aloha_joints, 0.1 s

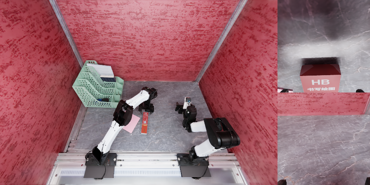R joints 3 91 19 54 10 1, 390 -314 110, 95 -12 -29, -11 -99 5, 88. L joints -40 145 130 -81 6 -32, 345 -6 39, -14 -2 -99, -13 -99 4, 72. Camera -122 68 890, 63 -1 -78, 0 -100 1
[-0.694, 2.523, 2.268, -1.406, 0.104, -0.552, 0.82, 0.059, 1.582, 0.338, 0.942, 0.172, 0.017, 1.00]

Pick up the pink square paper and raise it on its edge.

[-0.707, 2.564, 2.261, -1.414, 0.102, -0.573, 0.81, 0.059, 1.582, 0.338, 0.942, 0.172, 0.017, 1.00]
